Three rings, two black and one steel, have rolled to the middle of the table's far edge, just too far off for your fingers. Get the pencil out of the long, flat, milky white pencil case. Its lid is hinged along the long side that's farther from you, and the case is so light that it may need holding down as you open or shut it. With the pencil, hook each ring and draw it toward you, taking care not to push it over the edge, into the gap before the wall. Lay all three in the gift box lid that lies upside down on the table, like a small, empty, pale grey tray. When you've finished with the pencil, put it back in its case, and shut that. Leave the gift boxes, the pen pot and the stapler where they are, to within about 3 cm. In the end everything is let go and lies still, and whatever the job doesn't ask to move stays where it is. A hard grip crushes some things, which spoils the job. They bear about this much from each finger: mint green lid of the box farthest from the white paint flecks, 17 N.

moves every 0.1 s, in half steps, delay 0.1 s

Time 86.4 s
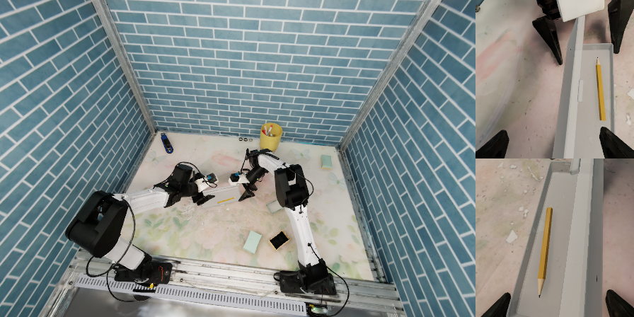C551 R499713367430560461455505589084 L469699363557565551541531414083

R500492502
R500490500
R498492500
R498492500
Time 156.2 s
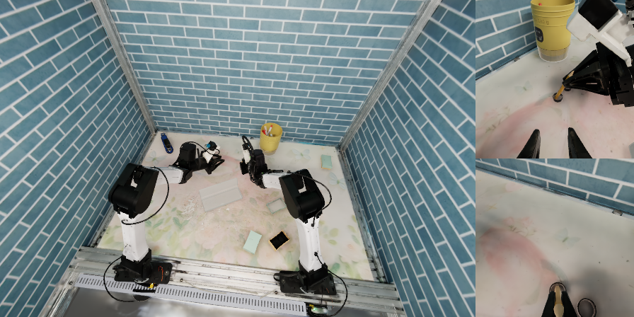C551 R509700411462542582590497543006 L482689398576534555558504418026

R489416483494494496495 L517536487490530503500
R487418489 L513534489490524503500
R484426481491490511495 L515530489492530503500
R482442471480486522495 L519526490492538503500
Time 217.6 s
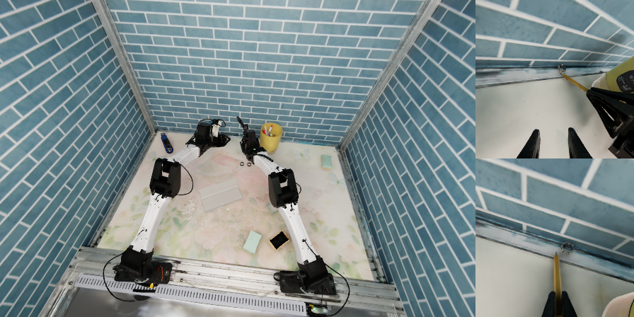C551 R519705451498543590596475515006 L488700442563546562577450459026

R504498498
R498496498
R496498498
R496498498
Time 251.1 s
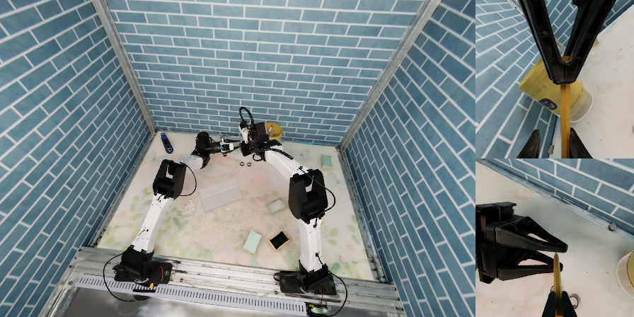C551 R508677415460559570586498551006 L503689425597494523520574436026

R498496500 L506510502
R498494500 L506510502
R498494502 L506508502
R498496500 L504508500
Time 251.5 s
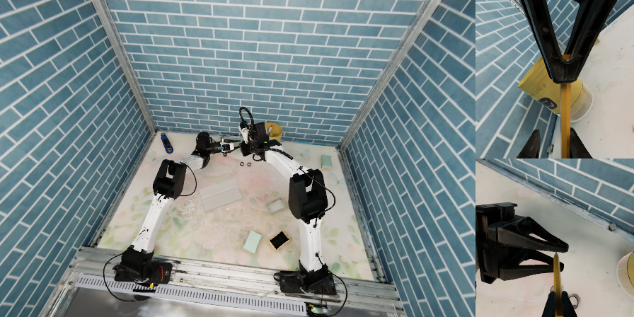C551 R508677415460559570586498551006 L503689425597494524520573435026

R498496500 L502506500
R498496502
R500496502
R500496502
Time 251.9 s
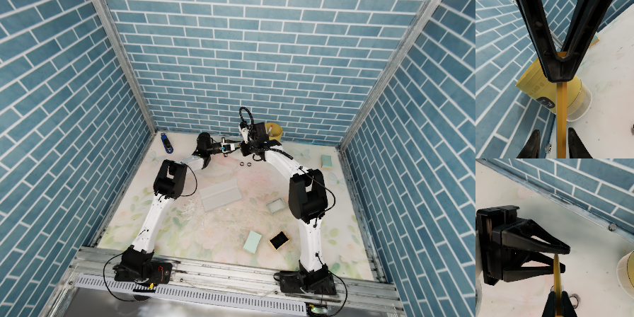C551 R508677415460559570586498551006 L504690425597495525521573435026

R498496502
R498496500 L498500500500500500474
R500496502 L500500500500500500474
L498498500502500498490
L498496502500500498495
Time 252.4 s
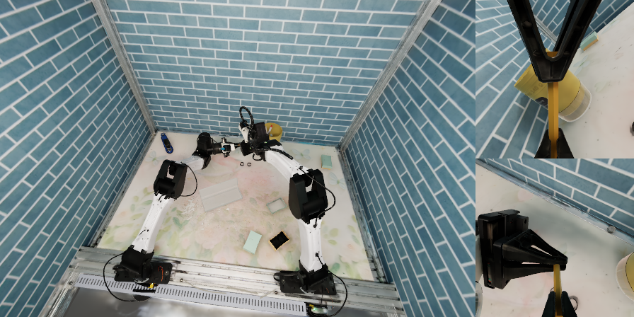C551 R508676416460558571586498551006 L504690425597495524520573435006

L498498502500500498495
L498498502500500498495
R500502496498498500525 L498496502
R500500496498498500525 L498496502
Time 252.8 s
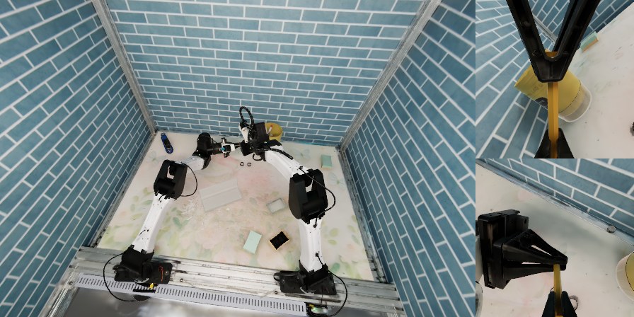C551 R508676416460558571586498551009 L504690425597495524520573435006

R500500498498498500518 L498496502
L498494500
L498496500
hold
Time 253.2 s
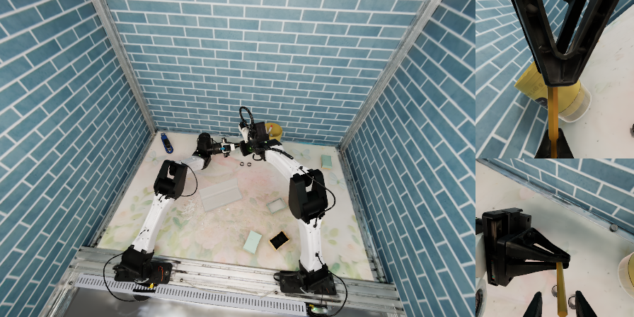C551 R507676415459559570586499551030 L504690425597495524521572434006

R502502502510502505500
R502502502523502512500
R502500502532502518500
R500476506542502523500
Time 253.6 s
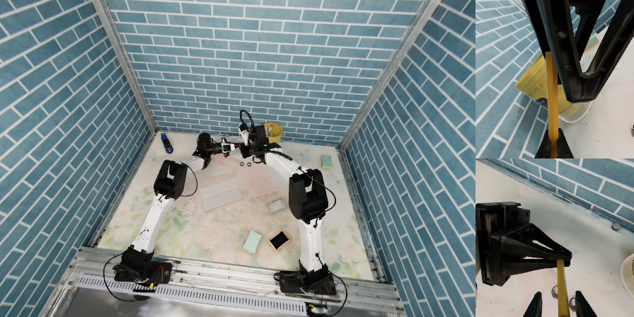C551 R508682414458558570586499552030 L504690425597494524521573434006

R497436518552502528500
R496414522559502531500
R496412520561502531500
R497420514559502531500
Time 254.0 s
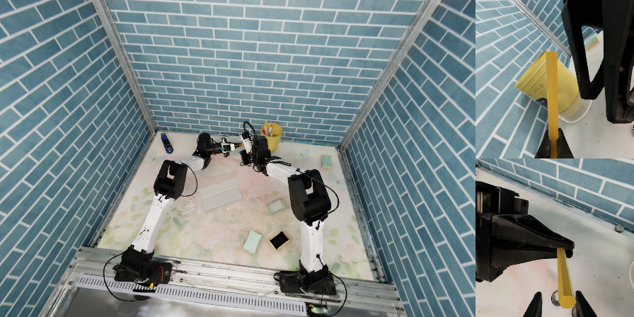C551 R508686414454544578586498551030 L504690425597494524521573434006

R497426510557502532500
R499428510557502532500
R501436510555502532500
R502454506551502530500
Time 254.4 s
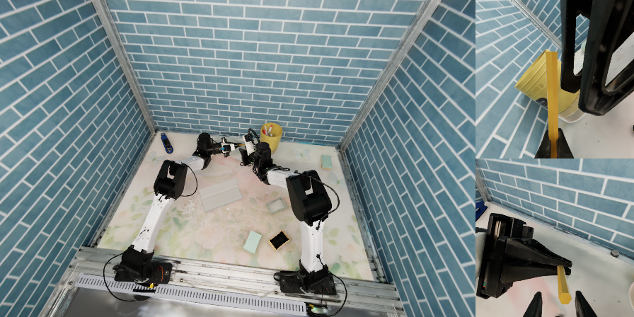C551 R508680415451519585586497551030 L504690425597494524521573435006

R504476502536500523500
R504484498523500516500
R504478496515500511500
R506478496511502509500
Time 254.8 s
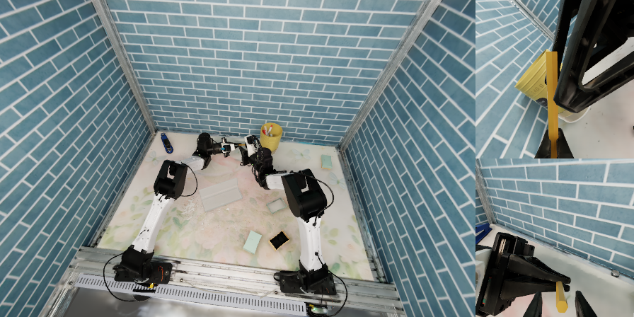C551 R507678416449502586586497551030 L504690425597494524521573435006

R505490494506502505500
R505496494502502506500
R506500496
R504500498
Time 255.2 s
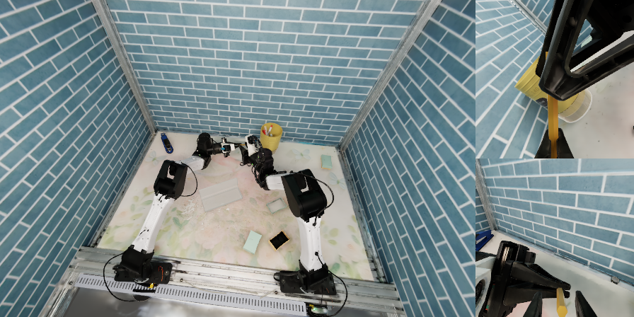C551 R508677415449498586586497551030 L504690425597494524521573435006

hold
hold
hold
hold
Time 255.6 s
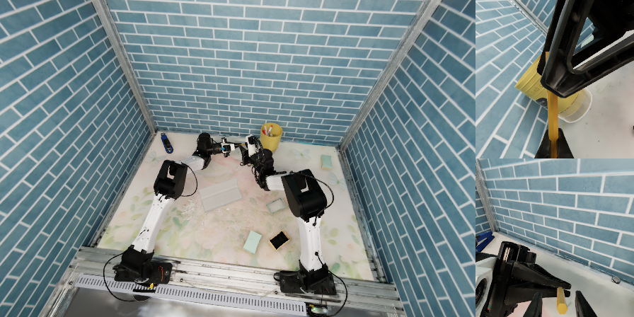C551 R508676415449497586586498550030 L504690425597494524521573435006

R504500500492500495500
R504498500483500489500
R506496498475500484500
R504480498474500482500
R502466500485500487500
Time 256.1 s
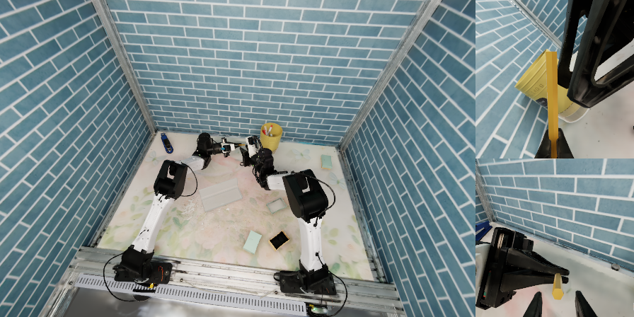C551 R509680415450508586587500550030 L504690425597494524521573435006

R500466502493498491500
R500480500495498492500
R500486502498500494500
R500476502
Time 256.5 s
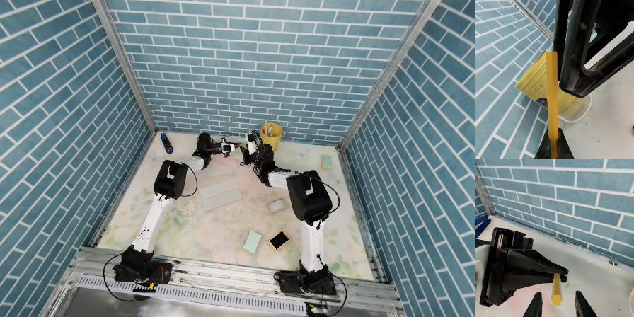C551 R509679415450515586587500550030 L504690425597494524521573435006

R498470504504498496500
R498468502506498498500
R498470502506498500500
R498480500
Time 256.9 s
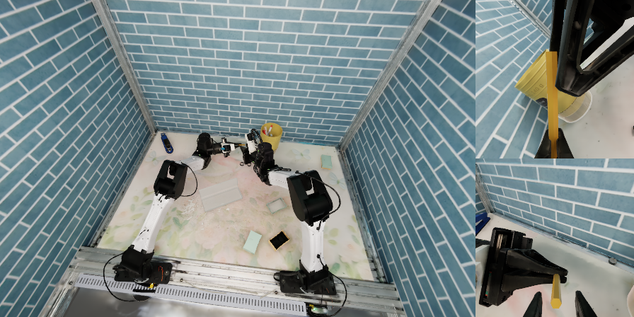C551 R509678415450516585586499550030 L504690425597494524521573435006

R498494500
hold
R500506500
R500506500
R500506500
R500506500
R500504500
R500504500
R500504500
R500504500
R500504500
R500506500500500500470
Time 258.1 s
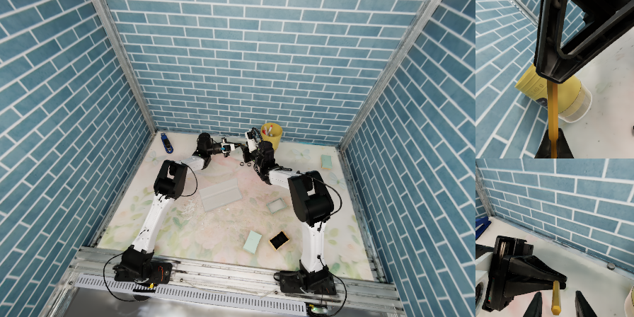C551 R509675415450514586586498551030 L504690425597494524521573435006

R498506498500500500470
R498506498500500500489 L500500500500500500525
R500506500500502500495 L500500500500500500525
R500506500500502500495 L500500500500500500519
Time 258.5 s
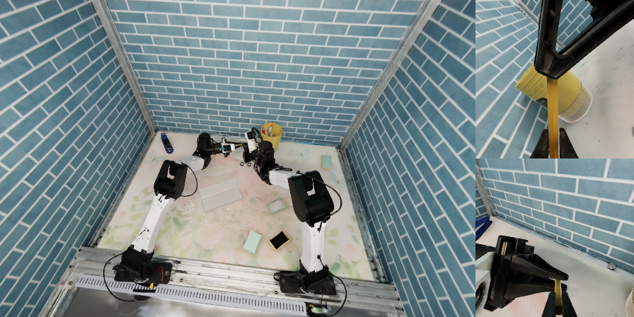C551 R509675415450514585586498551006 L504690425597494525521573435020

R500506500500502500495
R500506500
R500506500
R500506500 L471500494498498500500
R500508498 L441502489
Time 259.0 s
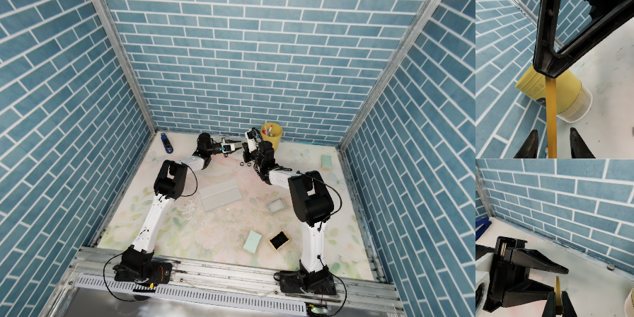C551 R509675415450513586586498551006 L504691425597494525521573435030

R500508498 L423496486496498500500
L422472500490494495500
R500492506 L433458511481488491500
R500498502 L455450516473484488500
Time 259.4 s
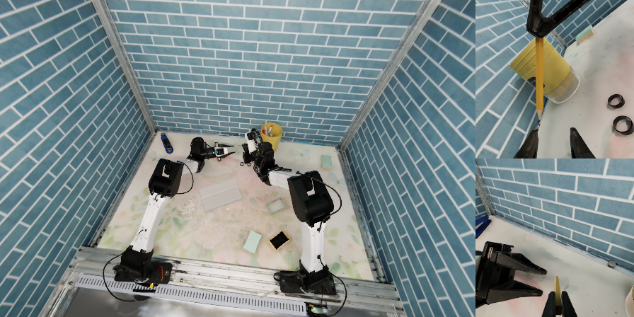C551 R509676415450514586586498551006 L495697423596498527521569430030

L467448517467482487500
R507508517498514498495 L472450520463480485500
R515514533498530494495 L468454525461476485500
R526518548498544494495 L468460529459474485500
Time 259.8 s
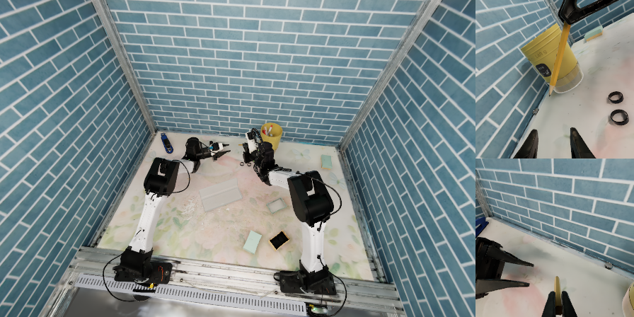C551 R509676415452513587587497549006 L489697424594500535529555422030

R528524552495550492495 L464466531457474485500
R528534554491552493495 L467468535455472486500
R533540558491554493495 L469472535453472486500
R535552565489552493495 L476472530455474488500
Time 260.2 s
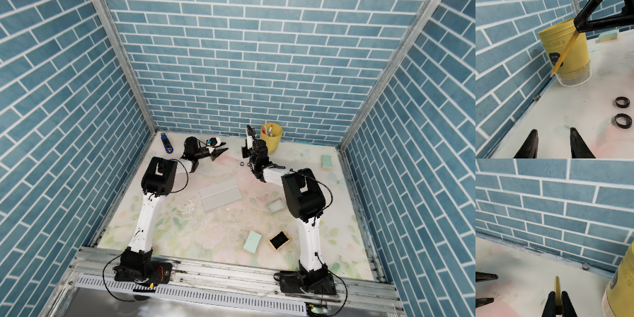C551 R513677424472512595596494529006 L485697427589503545541535416030

R536560569489548493495 L480474528459478487500
R532564568489542493495 L482474524465480489500
R529566566489538493495 L486476523467480491500
R525566564490534495495 L488472525467480491500
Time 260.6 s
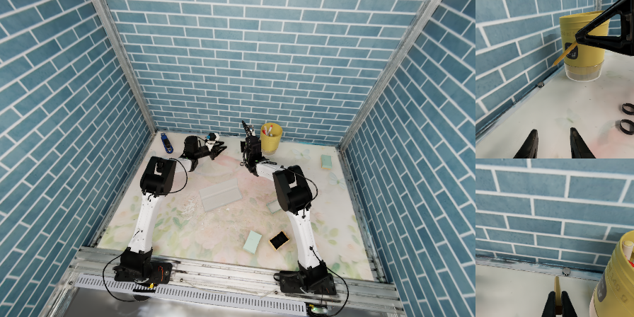C551 R518683438498513599600491503006 L483699430583512554553512416030

R523562560490532495495 L492464525471482490500
R520560555490524495495 L496458530469480488500
R520558549488516495495 L499454534467478487500
R520558545488508495495 L499456536463474487500
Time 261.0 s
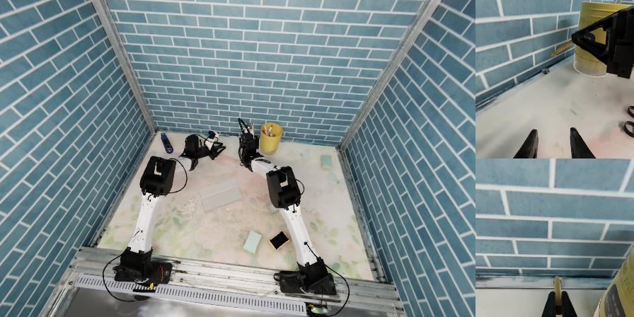C551 R519689449512512599599490489006 L481702432578520559561495421030

R513554539488504497495 L503464532463476487500
R516548527488504497495 L506468524471482490500
R515542513488502497495 L508472521469482490500
R510534503488500497495 L508480523463480489500
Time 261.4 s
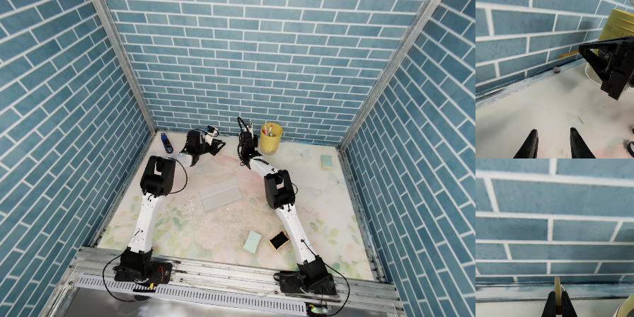C551 R520693455514512598599489487006 L481701436573528563569478430030

R506524500490500497495 L508486525461478489500
R504520500492500499495 L508494523461480489500
R504518500492500499495 L507512517463482491500
R504518500494500498495 L505530514461484493500
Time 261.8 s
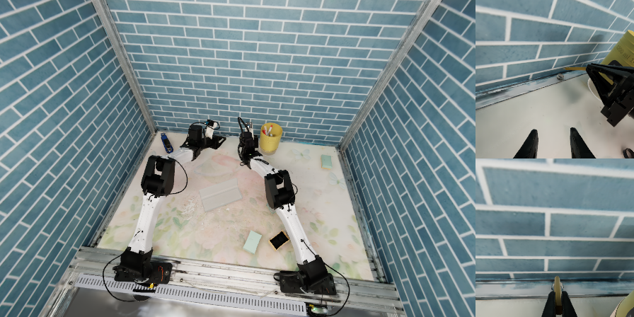C551 R520695455515514598598488487006 L482695440568533565573465441030

R504518500494500498495 L505544512459484495500
R504516500 L505544512459484495500
R502512502 L507534507468488497500
R500504502 L506524502478492498500
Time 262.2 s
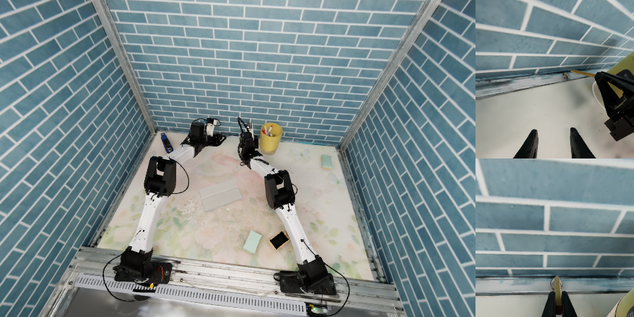C551 R521696455515516598598487487006 L482697443565541564576455452030

L506520498488496499500
R498496500 L506518498492498499500
R498496500 L508514497
R498496500 L508512497
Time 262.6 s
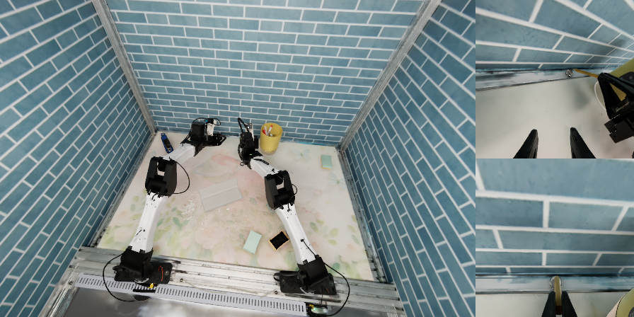C551 R521698455515518597598487487006 L482698443563545563577451459030

R498496500 L508510499
R498496500 L506506500
R498496500
R500496500 L500496502
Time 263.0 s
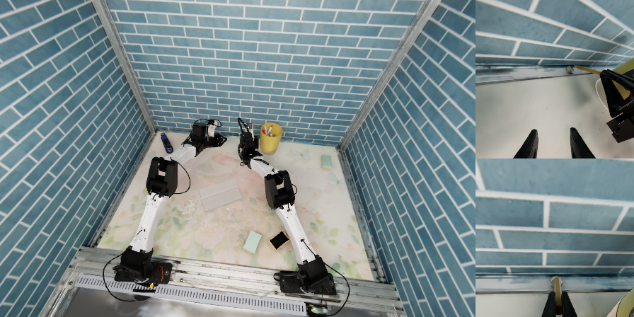C551 R521698455515518597598487487006 L483700442563547562577450460030

L498492504
R500496500 L498492504
L498494502
R500496500
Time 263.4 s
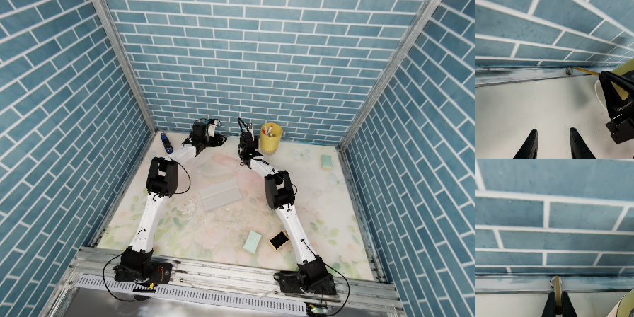C551 R521698455515518597598487487006 L483700443563546562576450460030

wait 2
R500506502
R498514502
R500516502
R500524502
R500530502
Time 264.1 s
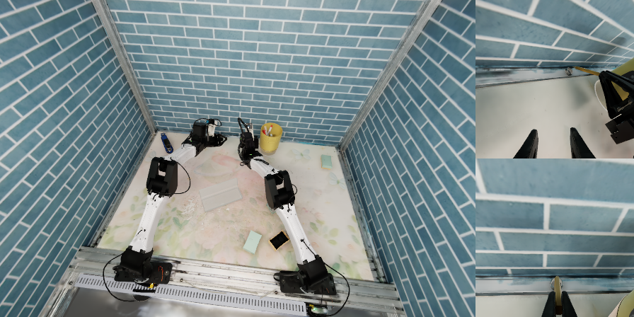C551 R521697456515517598598488487006 L483699443563546562576450460030

R500534502
R500534502
R500532502
R500520504
